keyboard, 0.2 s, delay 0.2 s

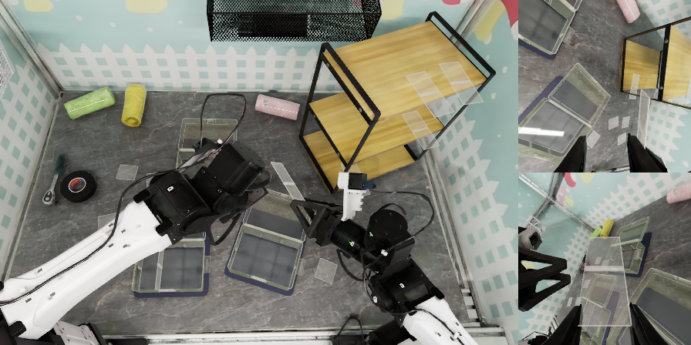R 116 640 271, -71 25 66, 59 73 36, 43. L 11 615 297, 37 77 52, 72 -59 36, 39. Camera 863, 4 88 47, 100 -4 0

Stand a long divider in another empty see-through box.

R> a5 r1 w2 j1 x43 L> d4 f1 w2 l1
